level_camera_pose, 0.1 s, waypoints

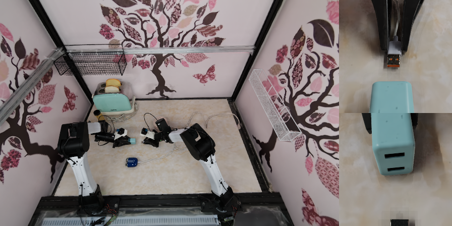R -167 857 476, -85 53 1, 2 2 100, 12. L -272 842 472, 87 48 6, 6 3 -100, 26. Camera 869, -1 77 64, 100 1 0
R458714369415553501502502600012 L432711368587548506506503400026

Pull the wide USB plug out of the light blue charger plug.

R457713367415552500501502600000 L436710367590544503503501400000
